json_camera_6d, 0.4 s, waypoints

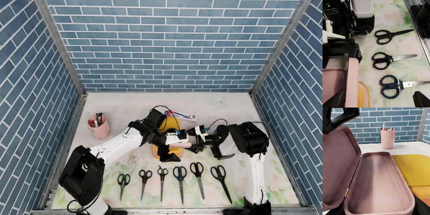R 125 169 933, -100 0 1, 0 -76 65, 74. L 74 188 794, 75 49 44, -9 74 -67, 87. Camera 887, 2 -64 -77
{"right": {"position": [0.125, 0.169, 0.933], "rotation": [-0.006, -0.652, -0.758, 0.005, -0.758, 0.652], "gripper": 0.074}, "left": {"position": [0.074, 0.188, 0.794], "rotation": [0.650, -0.466, -0.600, -0.090, 0.737, -0.670], "gripper": 0.087}}

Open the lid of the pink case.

{"right": {"position": [0.126, 0.164, 0.934], "rotation": [-0.002, -0.653, -0.758, 0.031, -0.757, 0.652], "gripper": 0.070}, "left": {"position": [0.064, 0.183, 0.808], "rotation": [0.689, -0.459, -0.561, -0.027, 0.757, -0.653], "gripper": 0.088}}
